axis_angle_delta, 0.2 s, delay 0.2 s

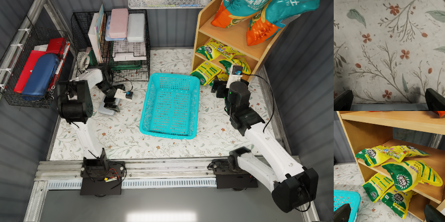R 318 -261 255, 96 -7 -27, -9 -100 -3, 90. L 346 250 26, -8 -31 -95, -97 24 0, 90. Camera -186 -5 936, 46 1 -89, -2 -100 -2

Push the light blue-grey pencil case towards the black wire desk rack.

right position: 0.0 0.0 0.0
left position: 1.4 7.5 0.1; rotation: 0.18 0.00 0.98 24.0
